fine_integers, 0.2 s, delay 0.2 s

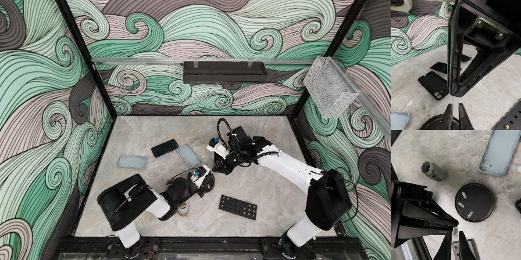R 273 -23 163, 3 63 -78, 75 -53 -40, 10. L 261 -3 135, 64 -75 -14, -76 -64 -4, 10. Camera -135 62 908, 64 0 -77, 0 -100 0
27341,-2316,16322,-22907,-10193,-3954,957,26146,-256,13549,18399,-8970,16235,956

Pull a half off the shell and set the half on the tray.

27809,-4863,19289,-23655,-9192,-4848,712,25738,236,11580,19131,-9036,15436,700
